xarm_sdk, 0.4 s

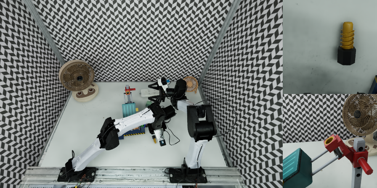R 408 -104 255, 4 100 0, 100 -4 -1, 92. L 230 -145 83, 3 -6 -100, -25 97 -7, 39. Camera -114 -60 871, 64 1 -77, 1 -100 -1
right.set_servo_cartesian([408.5, -103.5, 255.3, -86.0, -89.6, -6.2])
right.set_gripper_position(841)
left.set_servo_cartesian([230.2, -144.7, 83.4, -176.2, 0.7, -165.4])
left.set_gripper_position(354)

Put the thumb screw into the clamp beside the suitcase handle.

right.set_servo_cartesian([408.3, -103.5, 255.2, -87.1, -89.6, -5.1])
right.set_gripper_position(850)
left.set_servo_cartesian([223.5, -133.3, 60.8, -180.8, 0.0, -165.9])
left.set_gripper_position(349)
